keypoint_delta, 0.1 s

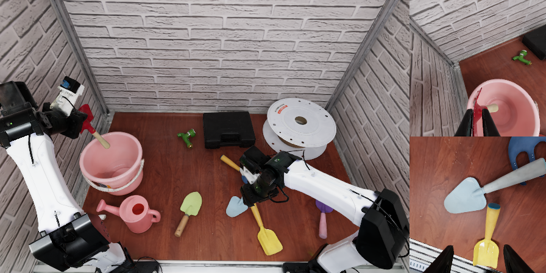R 183 762 339, -10 99 6, 92 7 39, 55. L -354 497 475, 15 59 79, 92 21 -32, 11. Camera 885, 1 78 63, 100 -2 0

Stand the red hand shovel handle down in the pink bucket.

R515511491521507485534496477 L500490489478496507499497500
